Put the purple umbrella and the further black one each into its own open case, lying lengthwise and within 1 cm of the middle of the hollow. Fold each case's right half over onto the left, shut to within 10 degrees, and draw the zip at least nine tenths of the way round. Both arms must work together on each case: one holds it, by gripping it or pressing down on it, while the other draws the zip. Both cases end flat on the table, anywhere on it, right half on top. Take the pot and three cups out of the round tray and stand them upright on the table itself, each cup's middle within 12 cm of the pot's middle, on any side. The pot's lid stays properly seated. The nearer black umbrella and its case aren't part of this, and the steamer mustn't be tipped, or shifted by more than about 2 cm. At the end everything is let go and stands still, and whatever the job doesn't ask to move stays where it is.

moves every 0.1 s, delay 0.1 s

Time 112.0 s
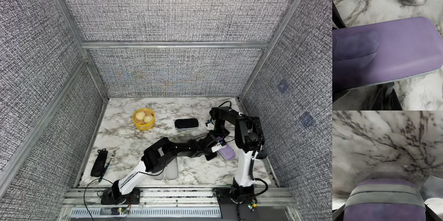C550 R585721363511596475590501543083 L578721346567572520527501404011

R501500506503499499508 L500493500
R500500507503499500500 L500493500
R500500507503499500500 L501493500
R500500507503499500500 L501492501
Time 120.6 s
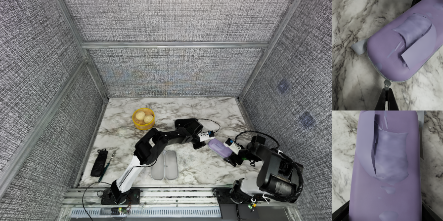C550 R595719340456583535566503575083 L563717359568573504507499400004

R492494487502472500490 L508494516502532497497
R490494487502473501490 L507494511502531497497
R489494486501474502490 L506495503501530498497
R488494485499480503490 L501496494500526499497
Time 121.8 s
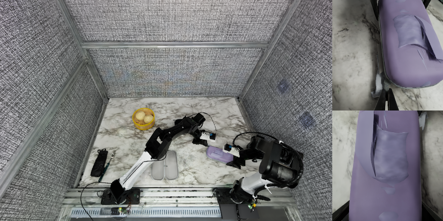C550 R594721336448584517534501594083 L566720357563571469456500410004

R493499500501500504490 L497498500
R493499500501500504490 L500498501
R493499500501500504490 L500498501
R493499500501500504490 L500498501
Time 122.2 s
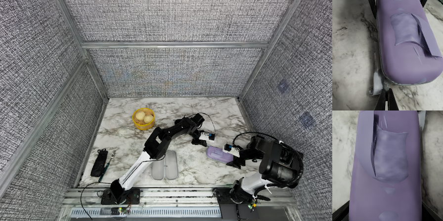C550 R594721336448584517533501594083 L565720357563571469456500410004

R493499499501500504490 L500498501
R494499500501500504490 L500498501
R493499500501500504490 L500498501
R493499499501500504490 L500498501
R494499500501500504490 L500498501
R494499499501500504490 L500498501
R494499499501500504490 L500498500
R494499499500500504490 L500498500
R494499499500500504514 L500498501501500500517
R494499499500500504510 L500498501500499500517
R494499499500500504508 L500498500500499500513
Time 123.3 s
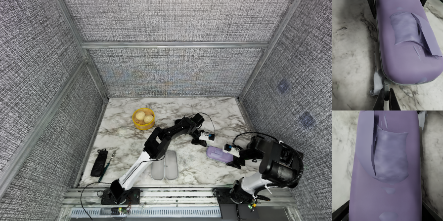C550 R594721335447583517533501594087 L565720357563572470456501410013

R496497501 L501497499
R498497501 L503494500
R499497501 L504492501
R501488501 L499484503
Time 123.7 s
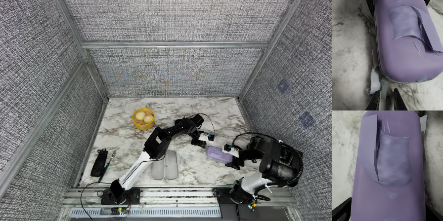C550 R592721335445581518533502594091 L564722357561573470456500410020

R503478502 L495477505
R510458504500501497500 L485464509
R517443505499502496500 L475457512
R535446502495507489496 L463459511498492499500
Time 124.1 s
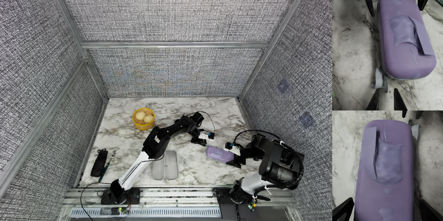C550 R594714337445581519533500594091 L562716358563573471457502410020

R550457496489512483500 L456464508498484499500
R564478491484516477486 L450475502498475499500
R574491490481519472488 L454482507500468498500
R582500492480522469482 L457488513502463497500
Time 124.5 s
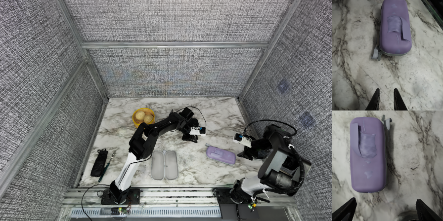C550 R609701341461590522542496591080 L545704358565573480471499404020

R588504494480523467488 L457490519502460497500
R589508496483523467487 L457489522503459496500
R591511499485522466493 L455487522503458497500
R579515499489518471500 L453487521503458497500
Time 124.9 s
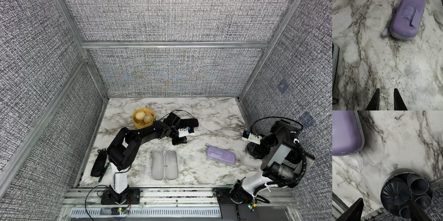C550 R631703341489599510558498582062 L528701357568573504508499400020

R568515501492514475500 L452487521502458497500
R548507501496510481500 L449489520502457498500
R533499502498507486500 L447491519501457498500
R524494502500505489500 L454493516501463499500
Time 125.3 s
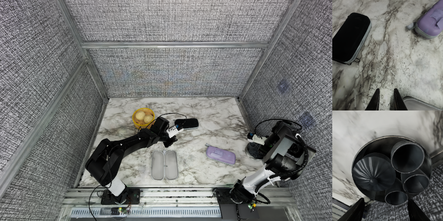C550 R646709340507600501565495576060 L512697358562572532545501411020

R519493502500504491500 L461495516501468499500
R517494502500503493500 L476499514500478499500
R515494501500503493500 L486504512500486500500
R513495501500503495500 L493506510500492500500
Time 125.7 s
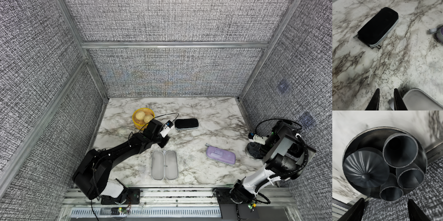C550 R648709341511599500566492575060 L502694359552571547567501426020

R508498500500502497500 L496506508500495500500
R505499500 L497505507500496500500
L497505507500496500500
L498505505500497501500
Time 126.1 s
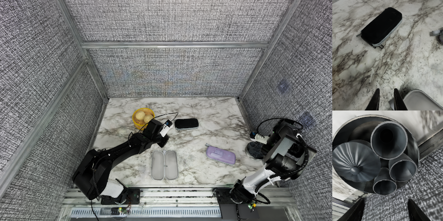C550 R651708341515599500567489573060 L501693360551571549569500428020

L499506503
L499506502
L500505500
L500503500
